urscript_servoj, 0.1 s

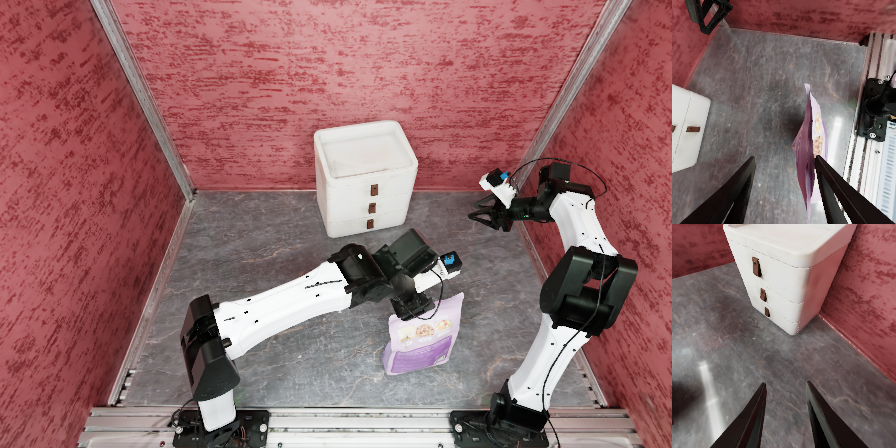R joints -18 117 107 -59 -53 -65, 475 -320 212, 45 69 -57, 84 -54 1, 42. L joints -63 102 100 -50 0 11, 213 -117 248, 28 -56 -78, -94 -31 -12, 65. Camera -123 60 879, 64 -1 -77, 0 -100 1
servoj([-0.3179, 2.0501, 1.8719, -1.0323, -0.9299, -1.1399]) # right
rq_move(139) # right
servoj([-1.1006, 1.7772, 1.7520, -0.8673, 0.0021, 0.1927]) # left
rq_move(74) # left

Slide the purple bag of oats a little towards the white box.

servoj([-1.1382, 1.7347, 1.7186, -0.8565, 0.0609, 0.1658]) # left
rq_move(72) # left
